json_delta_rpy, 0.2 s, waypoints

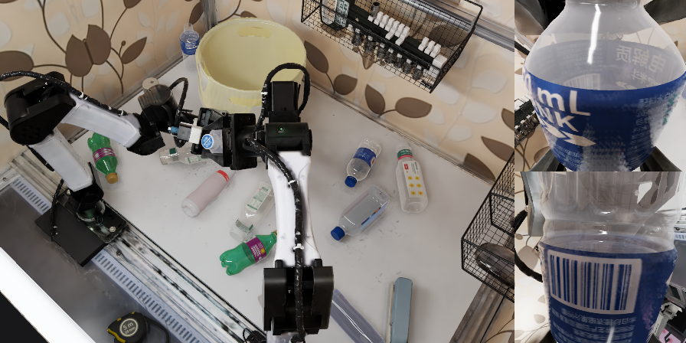R 186 33 345, -22 85 -48, -56 -51 -65, 45. L 261 31 277, 23 -96 12, -67 -25 -69, 58. Camera -203 -398 1065, 45 36 -82, 63 -77 0

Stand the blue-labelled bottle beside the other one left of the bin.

{"right": {"position": {"x": -0.1, "y": -12.2, "z": 5.9}, "rotation": {"roll": 0.0, "pitch": 0.4, "yaw": -0.3}, "grip": 0.50}, "left": {"position": {"x": -0.5, "y": 2.1, "z": -5.4}, "rotation": {"roll": 0.3, "pitch": 1.2, "yaw": 0.2}, "grip": 0.19}}
